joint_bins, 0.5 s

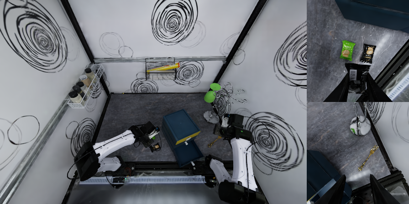R joints -23 48 54 -65 0 0, 189 -381 202, 46 -19 -87, -38 -92 0, 55. L joints -51 72 47 -49 1 4, 163 104 105, 18 -24 -95, -82 -58 -1, 37. Camera -129 73 893, 65 -1 -76, -1 -100 0

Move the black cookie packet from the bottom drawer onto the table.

128 128 128 128 128 128 152 174 169 155 131 142 184 97
